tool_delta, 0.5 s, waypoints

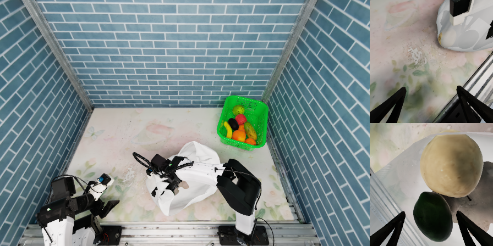R -88 835 279, -28 95 -10, 52 24 82, 93. L -307 768 248, 44 74 51, 75 0 -66, 93. Camera 880, 1 77 64, 100 -1 0

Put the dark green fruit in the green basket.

R497502511499497501496 L500500500500500500501
